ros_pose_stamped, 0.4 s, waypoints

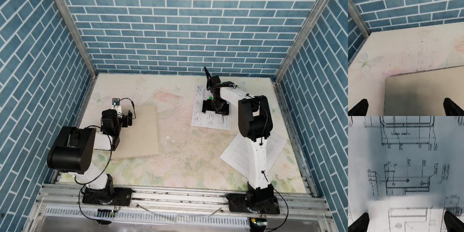R 459 -172 16, 18 -2 -98, -10 -99 0, 92. L 386 315 100, 92 13 -38, 8 -99 -15, 92. Camera -181 3 906, 56 4 -82, 5 -100 -1
right_pose: {position: {x: 0.4589, y: -0.1724, z: 0.0157}, orientation: {x: 0.995, y: -0.050, z: 0.091, w: 0.004}}
right_gripper: {position: 0.0918}
left_pose: {position: {x: 0.3858, y: 0.3151, z: 0.0999}, orientation: {x: -0.830, y: 0.009, z: -0.552, w: 0.082}}
left_gripper: {position: 0.0920}

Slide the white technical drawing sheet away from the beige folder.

right_pose: {position: {x: 0.4518, y: -0.1908, z: 0.0077}, orientation: {x: 0.997, y: -0.021, z: 0.079, w: 0.005}}
right_gripper: {position: 0.0920}
left_pose: {position: {x: 0.3858, y: 0.3151, z: 0.1000}, orientation: {x: -0.830, y: 0.009, z: -0.552, w: 0.082}}
